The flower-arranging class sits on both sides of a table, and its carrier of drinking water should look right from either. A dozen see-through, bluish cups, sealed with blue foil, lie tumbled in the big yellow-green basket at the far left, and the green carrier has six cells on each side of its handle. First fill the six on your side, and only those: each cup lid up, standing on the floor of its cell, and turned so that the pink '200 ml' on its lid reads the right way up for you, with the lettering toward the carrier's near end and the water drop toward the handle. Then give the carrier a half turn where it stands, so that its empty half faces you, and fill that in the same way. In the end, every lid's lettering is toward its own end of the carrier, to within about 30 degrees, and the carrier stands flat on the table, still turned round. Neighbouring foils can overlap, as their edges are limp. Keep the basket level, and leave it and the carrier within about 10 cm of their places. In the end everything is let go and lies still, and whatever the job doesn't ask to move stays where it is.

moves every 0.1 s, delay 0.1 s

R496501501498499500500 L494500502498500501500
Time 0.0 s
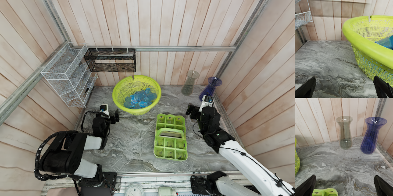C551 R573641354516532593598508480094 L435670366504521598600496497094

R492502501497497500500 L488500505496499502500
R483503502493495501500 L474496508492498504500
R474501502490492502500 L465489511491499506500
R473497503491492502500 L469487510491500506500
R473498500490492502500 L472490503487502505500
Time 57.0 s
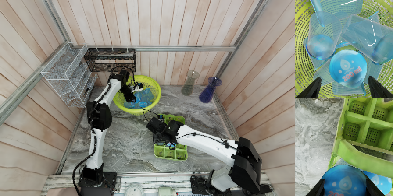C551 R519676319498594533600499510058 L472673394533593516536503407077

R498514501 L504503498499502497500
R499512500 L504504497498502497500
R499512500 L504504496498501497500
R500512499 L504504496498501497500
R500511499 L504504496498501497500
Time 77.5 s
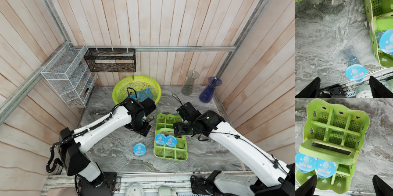C551 R549657322498594533599499510090 L486657322502600505590501457080

R490498499 L498477528504499495500
R482496499499496501500 L498479527505501495495
R475495499499494501500 L497480530505501495495
R468495499498492501500 L496478539506500494500
R476495498498495501500 L498481532506500495500
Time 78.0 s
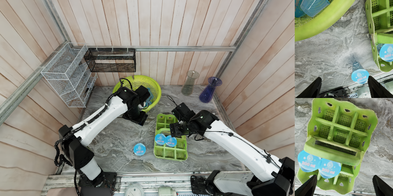C551 R543659322497595531599498516090 L483650334506599509591498460075

R473496496498494502500 L498484532506501495500
R467497493497493501500 L498486534506502495500
R457498491496490501500 L497484543508501494500
R467498493496493501500 L498487535508500495500
R469499491496494501500 L500490535508501495500
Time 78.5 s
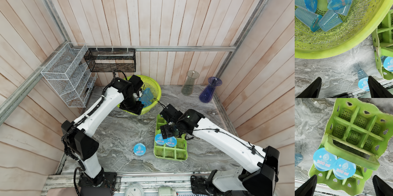C551 R531660321495596528596497527090 L478646348509599514592497462075

R468499489496493501500 L502491539509502495500
R458501487495491501500 L501492550511501494500
R469501489496493501500 L501492541510501495500
R470503488495494501500 L503496540511501495500
R468503487496493501500 L506497542512501495500
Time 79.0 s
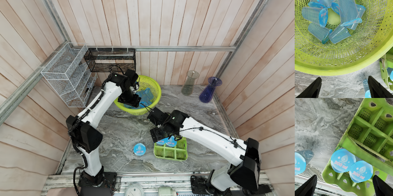C551 R519663318495597524593496536090 L475647360511598519593497463075

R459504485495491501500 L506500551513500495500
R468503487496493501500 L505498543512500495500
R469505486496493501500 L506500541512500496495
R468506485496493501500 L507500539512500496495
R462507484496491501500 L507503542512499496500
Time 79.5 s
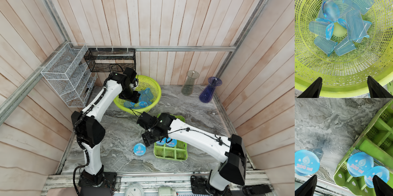C551 R507666314494598521589496546090 L474651372513596525593498463072

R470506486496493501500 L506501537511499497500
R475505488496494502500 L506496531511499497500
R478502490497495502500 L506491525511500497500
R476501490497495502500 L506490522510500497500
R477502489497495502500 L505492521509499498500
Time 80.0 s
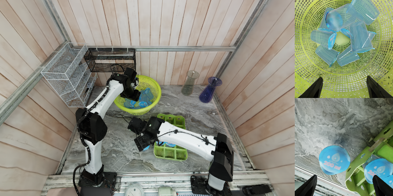C551 R498670311494598518585496552090 L475655379514594530593498463071

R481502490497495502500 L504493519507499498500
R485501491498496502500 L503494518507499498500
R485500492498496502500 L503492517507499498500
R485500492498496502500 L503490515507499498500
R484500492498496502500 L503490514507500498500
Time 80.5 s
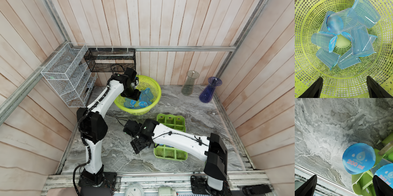C551 R494672308493598516583496555090 L475656381514594531593498464071

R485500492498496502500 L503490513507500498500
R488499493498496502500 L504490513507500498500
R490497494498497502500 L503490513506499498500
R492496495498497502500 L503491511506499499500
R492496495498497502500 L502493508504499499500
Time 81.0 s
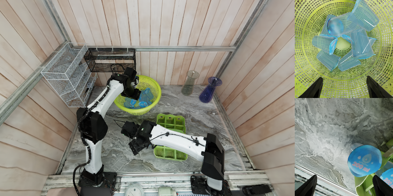C551 R491673308493598516582497557090 L475655383515593534593498464071

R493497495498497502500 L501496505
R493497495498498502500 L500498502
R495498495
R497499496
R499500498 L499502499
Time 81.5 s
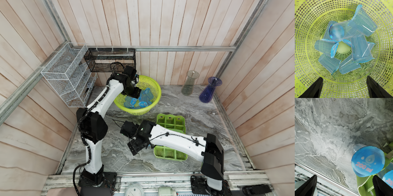C551 R490672307491598515581499558090 L476653384515592537593499464071

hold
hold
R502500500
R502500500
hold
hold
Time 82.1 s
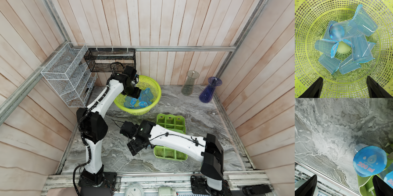C551 R489672306490599514581500558090 L476653384515592537593499464071

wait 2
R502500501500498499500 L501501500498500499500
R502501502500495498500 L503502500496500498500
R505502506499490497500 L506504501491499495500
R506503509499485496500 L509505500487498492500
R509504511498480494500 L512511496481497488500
